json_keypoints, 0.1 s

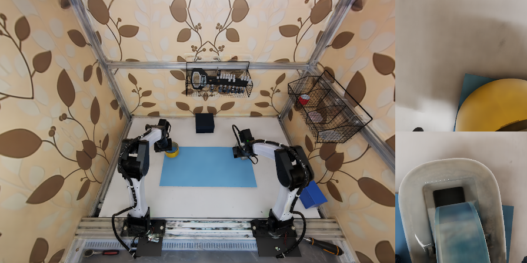R 410 -232 22, 45 -10 -89, 8 -99 15, 91. L 422 256 31, 20 4 -98, 16 -99 0, 51. Camera -145 50 881, 64 0 -76, 0 -100 0
{"right": {"points": [356.8, -220.0, 129.1, 406.3, -176.6, 14.4, 414.7, -286.5, 30.5]}, "left": {"points": [398.6, 251.6, 148.6, 427.9, 220.8, 31.0, 416.4, 290.9, 31.2]}}

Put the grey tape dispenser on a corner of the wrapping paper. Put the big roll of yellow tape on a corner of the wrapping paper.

{"right": {"points": [361.6, -219.0, 161.4, 412.7, -173.6, 47.7, 422.3, -285.0, 63.7]}, "left": {"points": [397.3, 251.7, 165.1, 425.8, 220.3, 47.2, 414.0, 291.4, 47.5]}}
